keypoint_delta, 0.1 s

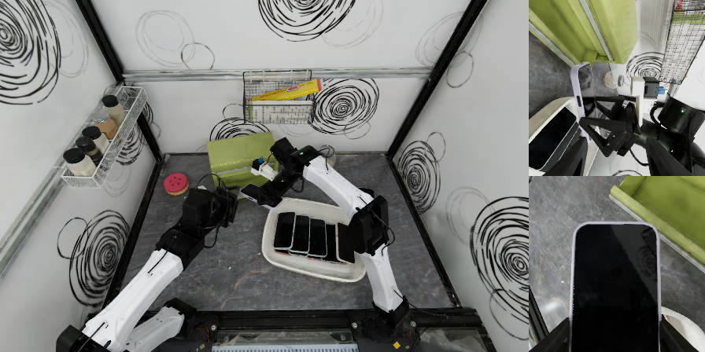R 7 717 501, -53 85 -1, 52 33 79, 75. L -86 624 438, 46 36 81, 17 -93 32, 52. Camera 887, 0 77 64, 100 0 0

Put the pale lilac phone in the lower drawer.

R490487494504498508477488482 L500500500501496501499504498
